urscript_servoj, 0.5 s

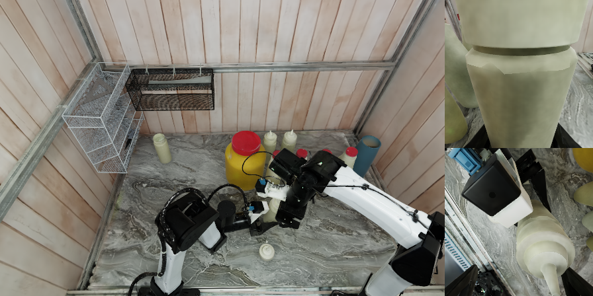R joints 48 96 99 -85 -2 -20, 213 -62 217, 5 13 -99, 93 -38 0, 93. L joints -40 112 28 80 36 8, 252 -38 108, 24 -97 -7, -97 -23 -9, 57. Camera -139 101 911, 66 4 -75, 3 -100 -3
servoj([0.8416, 1.6831, 1.7279, -1.4756, -0.0338, -0.3426]) # right
rq_move(2) # right
servoj([-0.6965, 1.9623, 0.4856, 1.3881, 0.6211, 0.1431]) # left
rq_move(99) # left

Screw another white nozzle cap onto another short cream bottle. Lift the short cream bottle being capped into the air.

servoj([0.6185, 1.6895, 1.8566, -1.5095, -0.3978, -1.0087]) # right
rq_move(1) # right
servoj([-0.7197, 1.9922, 0.5000, 1.4532, 0.6596, 0.0293]) # left
rq_move(210) # left
